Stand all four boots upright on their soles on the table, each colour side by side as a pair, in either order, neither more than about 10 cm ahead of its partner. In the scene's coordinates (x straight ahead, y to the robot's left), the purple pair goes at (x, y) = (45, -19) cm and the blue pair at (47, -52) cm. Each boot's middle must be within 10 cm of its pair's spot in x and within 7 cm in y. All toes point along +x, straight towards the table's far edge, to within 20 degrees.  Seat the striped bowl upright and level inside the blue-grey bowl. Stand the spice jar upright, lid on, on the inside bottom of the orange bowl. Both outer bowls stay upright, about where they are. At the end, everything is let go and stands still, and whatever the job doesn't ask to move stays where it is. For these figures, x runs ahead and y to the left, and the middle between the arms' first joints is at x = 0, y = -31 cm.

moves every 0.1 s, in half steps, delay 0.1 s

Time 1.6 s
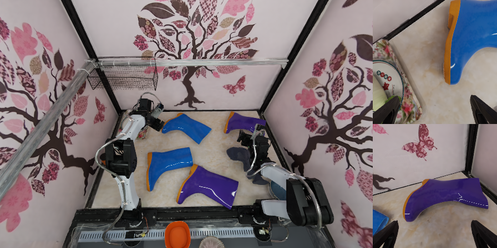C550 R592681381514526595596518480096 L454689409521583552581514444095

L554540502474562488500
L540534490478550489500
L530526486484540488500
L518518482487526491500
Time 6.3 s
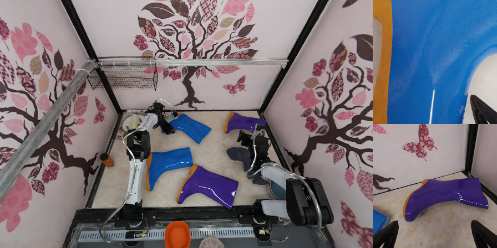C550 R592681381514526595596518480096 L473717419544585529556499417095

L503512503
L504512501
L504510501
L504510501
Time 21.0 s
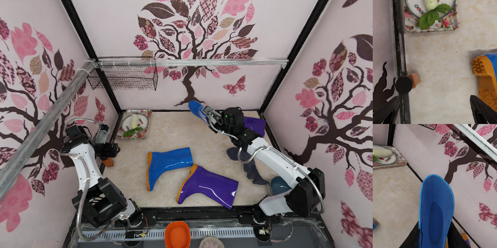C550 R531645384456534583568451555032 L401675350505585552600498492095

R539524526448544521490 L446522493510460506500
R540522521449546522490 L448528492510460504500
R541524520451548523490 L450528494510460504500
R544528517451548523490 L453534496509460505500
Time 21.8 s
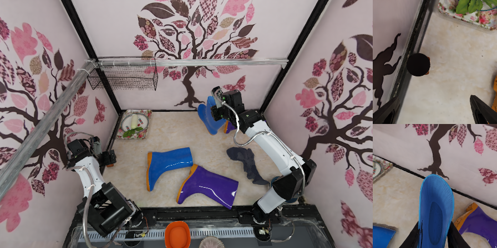C550 R538638391475552582592487536032 L393688343487585551595496531095

R546546502454554523490 L462502507510478513500
R541556498462544517490 L468496509508486512500
R535566493467534508490 L474494512506492511500
R528572489472524502490 L480492511506496511500
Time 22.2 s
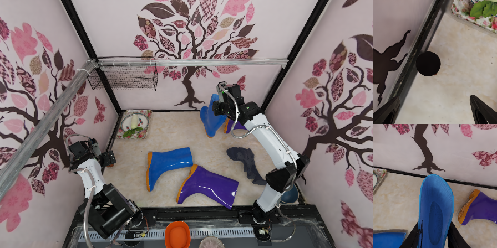C550 R541637393483559579598502519032 L390690342480584550591497541095

R521572491476520500490 L482494511505498510500
R518572494477518499490 L484494510505498510500
R518566494480518499490 L485494511505500507500
R517550496484516500490 L488496508505500507500
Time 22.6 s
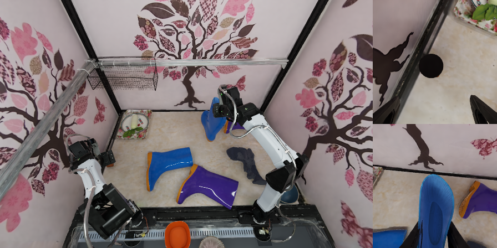C550 R542642393486563576599505515032 L389690343478583551591498542095

R517542496486514498490 L492498506
R517536496487512500490 L495500503
R515532497489512498490
R515532495489512498490
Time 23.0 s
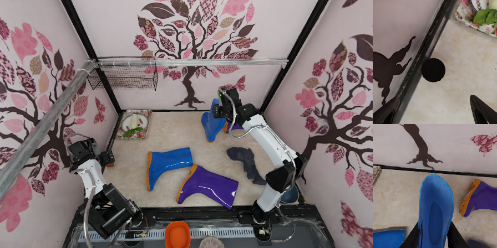C550 R542644393487564576599505513032 L388689344476582553591499542095

R515532495487512500490
R515532495487510497490
R511528494487508497490
R510526495490504496490
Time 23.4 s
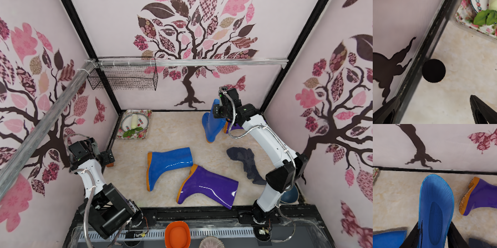C550 R543645393489565575599506510032 L388689344476581553591500542095

R504520498493502496490
R500512500
R499506502
hold
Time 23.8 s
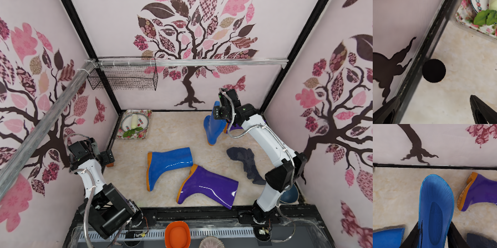C550 R544648392491568573600505507032 L388689344476581553591500542095

hold
hold
hold
R506520500498504493490 L495520506498500499486
R514544499496508489490 L490540515498500499486
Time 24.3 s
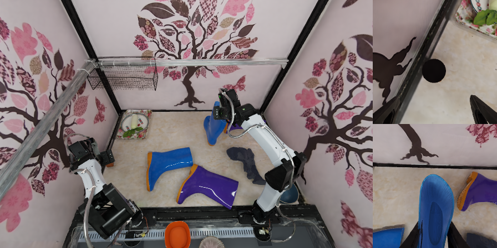C550 R544648392491568573600505507032 L388689344476581553591500542092

R515556497495510488490 L484562528498500499491
R514550499496510489490 L480568536
R510526501502508494490 L479556540
R503508505507506498490 L480534538506500505500
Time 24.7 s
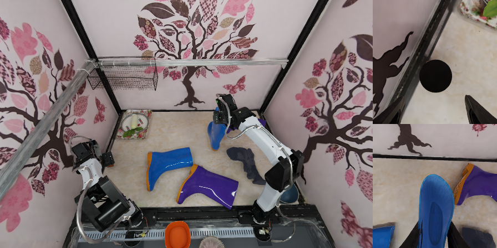C550 R547658391499572569600498503032 L386698346478584550591499542081

R500504506507504501490 L484526537506500505500
R497502503507502501490 L488522532506498505500
R497504500 L492524528
R498506499 L495524522
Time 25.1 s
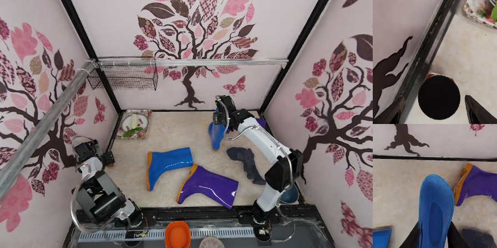C550 R547660392501571570600497502032 L383703350476582551591500542081

R498508499 L495522522
R500510500 L494520519
R500514500 L497522519
R498516499 L498522517
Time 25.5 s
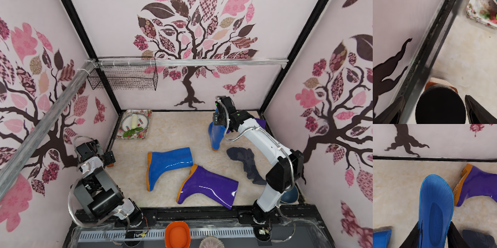C550 R547660392501570571600498501032 L382705352475582552591501542081

R497514500 L501518514
R499514502 L504514511
R499514502 L503508508
R499514502 L505510507
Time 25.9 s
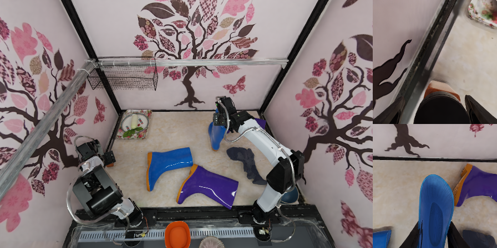C550 R548660392501570571600498501032 L382707353475581552591501543081

R499514502 L505510507
R499514502 L505510507
R497514503 L505508504
R497514503 L503506503
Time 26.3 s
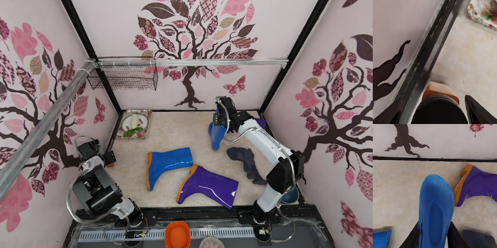C550 R548660392501570571600498501032 L382707353475581552590501543081

R497514503
R497514503
R497514503
R497514503
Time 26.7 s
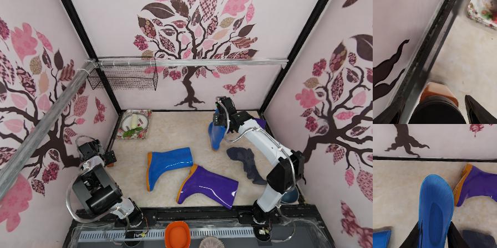C550 R548660392501570571600498501032 L382708354475582552590500543081

R497512503
R497514503498502499522 L500500500498502499460
R497514503498502499522 L500500500498502499460
R497512503498502499519 L500500500500502500460
R500520494493498499500 L500498500500500500460
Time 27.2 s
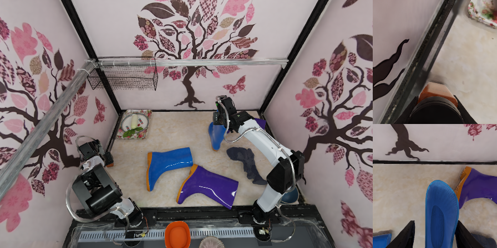C550 R547659393501567574600499500053 L382708354475582552590500543044

R499528489490498496500 L500498500500500500460
R500526487490498496500 L500498500500500500460
R499516489491498498500
R498512490493498499500
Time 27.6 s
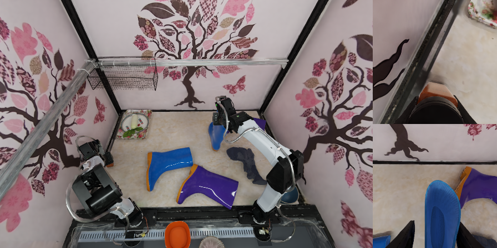C550 R547660394501568574600498500053 L382708354475582552590500543043

R499512489493498499500
R498496475493498499500
R498482459493498499500
R498456435493498499500 L500470500
R501430413 L500442500
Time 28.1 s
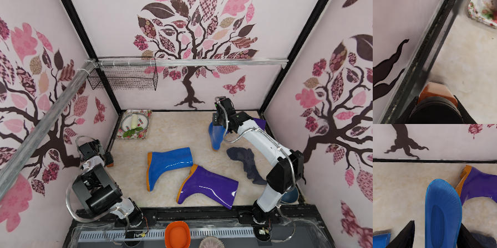C550 R547661392502569572600497501053 L382708354475582552590500543043

R507404403 L507394498500504500490
R516380402506504505500 L514352499503506505490
R544380419508516509500 L552346489501518508490
R569394433505526515500 L590364475494528510490
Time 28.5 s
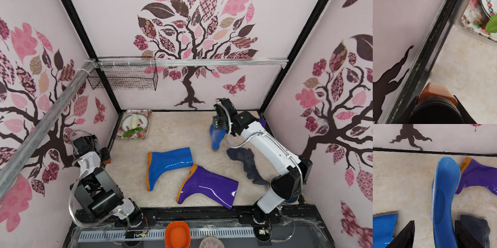C550 R545652378500573568600497503053 L383694354476582552591500542043

R595426455500536518500 L623408453485538511490
R607452471496542520500 L633436441480542511490
R608474488491546519500 L630452429481546513490
R598486497490544521500 L625456426483546514490
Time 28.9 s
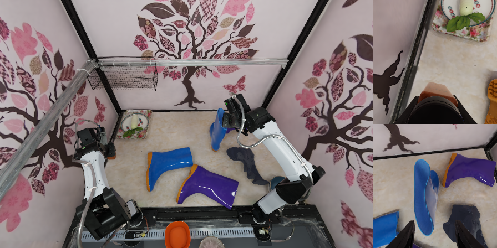C550 R557644373507575566599503486053 L401678350482583554597507522043

R582502510487542518500 L620460422487548515490
R572522520483540514500 L620466419490548512490
R563544534477538512500 L619474415492550509490
R560552538477536512500 L615484412493550505490
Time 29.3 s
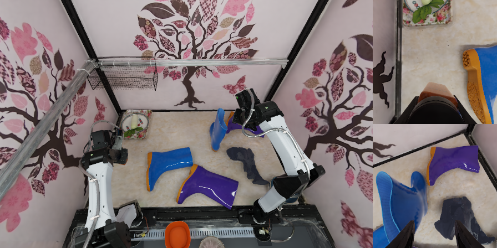C550 R571646376516581556593507463053 L422671340492584553599513494043

R556552546481534510500 L614492411496550502490
R553550551484532510500 L611498411496550499490
R546550560488528511500 L607504413498550496490
R542554568490526512500 L600506415499548492490
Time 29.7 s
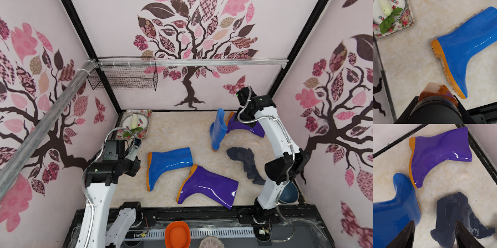C550 R579658384522589540584503446053 L442668327508584554592515463043

R529560570491524513500 L595508421500546487490
R518564571494522513500 L590504427502546486490
R499568568495518515500 L589508434499544486490
R489570565498514514500 L588508438500544484490
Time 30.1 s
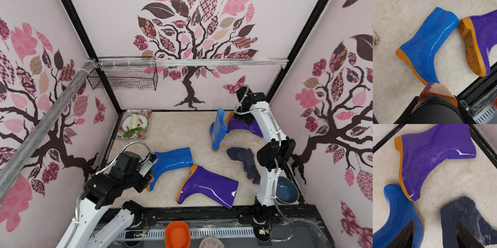C550 R583671395522593529577502436053 L460668313532582547573510433043

R476570564500512516500 L589510437499542486490
R468570565503510515500 L590510438499540486490
R463562561504508514500 L592510434499540486490
R464554551505508512500 L591512431496536486490
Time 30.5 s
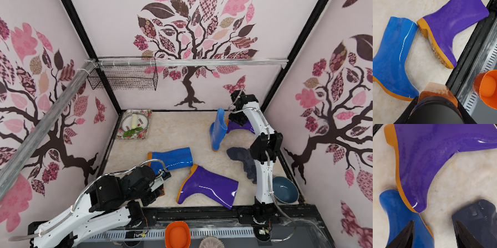C550 R580685404518596522573502431053 L474671299548583530546505411043

R466534539508504509500 L586516418496536489490
R470520532509502508500 L583518407496536489490
R483502525509502505500 L569520396496538489490
R493494520507502504500 L560520391495536488490
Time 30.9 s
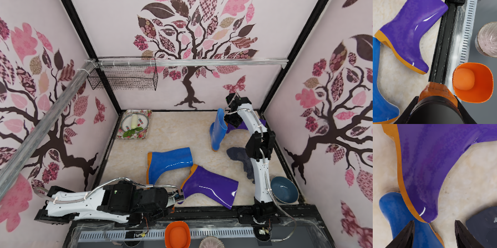C550 R575693408515597521571504430053 L485676283553584511517502401043

R498492517507502504500 L544516398495530488490
R498490511506500502500 L534514405495524488490
R501490508 L525508432495514488490
R501490508 L519504450496508489490
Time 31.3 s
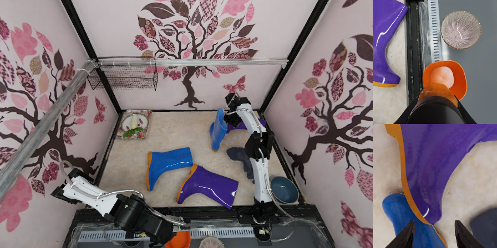C550 R575694409514597522570506429053 L489681264552585497493501400043

R501490508 L517496477498500487490
R502490507 L517494493498494487490
R502490507 L514494502499494489490
R502492504 L513494503499494492490
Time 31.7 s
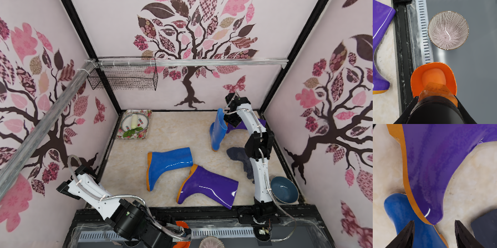C550 R574694410514596523570507429053 L490682260554584493489499401043

R500494503 L511494502499494492490
L511494502499494492490
L510494504499496492490
L506496502
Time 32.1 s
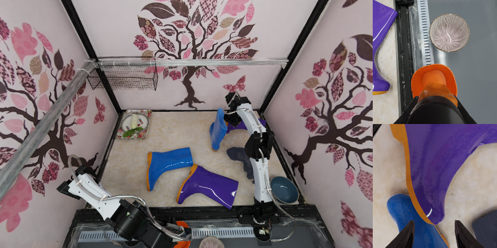C550 R574693410514596524570508429053 L491682260555583494491500400043

L503496503
hold
hold
hold
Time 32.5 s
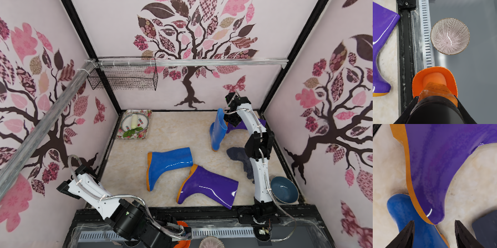C550 R574693410514596524570508429053 L491681260557582495491500400043

hold
R503510505499500502540 L502520501
R506520511497500500540 L503540503
R507532517496500502525 L502562501
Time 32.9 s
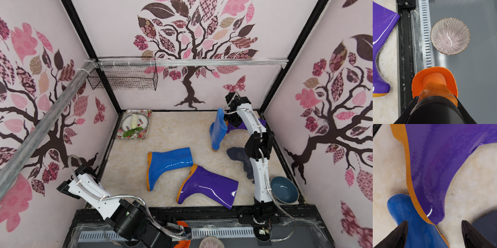C550 R574693411513596525571508430081 L491683260557582495492500400043

R511546518493502502500 L506570500
R517574514492502501500 L508566497
R518586513492502501500 L512554495
R514588515 L514540493495502493490
